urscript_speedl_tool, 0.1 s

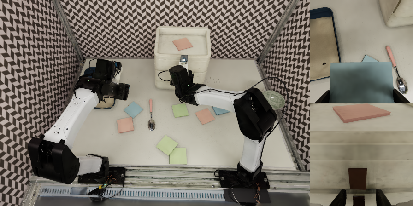R 116 676 653, 11 33 94, 99 0 -11, 40. L -176 656 520, 13 81 58, 97 0 -23, 76. Camera 859, -2 82 57, 100 2 0

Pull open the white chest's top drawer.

speedl(in_tool([0.012, -0.001, 0.031, 0.00, 0.00, 0.00]), a=5) # right
rq_move(146) # right
speedl(in_tool([0.000, 0.000, 0.000, 0.00, 0.00, 0.00]), a=5) # left
rq_move(158) # left
